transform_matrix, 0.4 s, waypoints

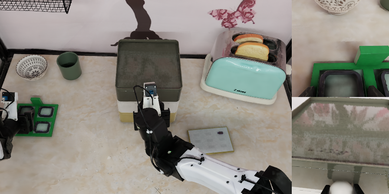R 428 -17 179, 94 10 -32, 11 -99 1, 28. L 468 424 21, 84 -2 -54, -2 -100 0, 59. Camera 5 0 867, 54 -1 -84, 1 -100 2
right matrix: 0.315 0.113 0.942 0.428 0.049 -0.993 0.103 -0.017 0.948 0.014 -0.319 0.179; gripper: 0.028
left matrix: 0.544 -0.024 0.839 0.468 -0.009 -1.000 -0.023 0.424 0.839 0.005 -0.544 0.021; gripper: 0.059

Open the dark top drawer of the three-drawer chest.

right matrix: 0.324 0.113 0.939 0.391 0.049 -0.993 0.103 -0.021 0.945 0.013 -0.327 0.179; gripper: 0.017
left matrix: 0.544 -0.024 0.839 0.468 -0.009 -1.000 -0.023 0.424 0.839 0.005 -0.544 0.035; gripper: 0.062
